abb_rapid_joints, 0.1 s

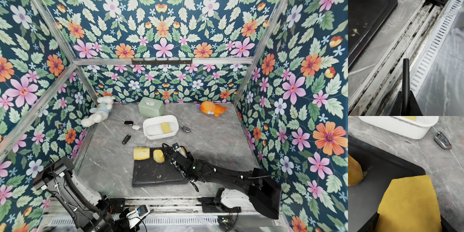R joints 59 71 37 -23 29 21, 223 -103 91, 66 14 -74, 41 -89 20, 64. L joints -134 64 35 -46 -40 -68, -58 85 92, 33 -58 -74, -87 -50 1, 9. Camera -112 -63 889, 63 0 -78, -1 -100 -1
T_ROB_R: MoveAbsJ [58.7,71.2,36.8,-23.0,29.4,20.5], vmax, fine, tool0;
T_ROB_R: g_MoveTo 64.5;
T_ROB_L: MoveAbsJ [-133.8,64.1,35.1,-46.4,-40.0,-68.1], vmax, fine, tool0;
T_ROB_L: g_MoveTo 9.2;

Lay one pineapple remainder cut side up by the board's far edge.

T_ROB_R: MoveAbsJ [60.4,74.9,30.6,2.2,41.1,26.4], vmax, fine, tool0;
T_ROB_R: g_MoveTo 62.5;
T_ROB_L: g_MoveTo 0.5;
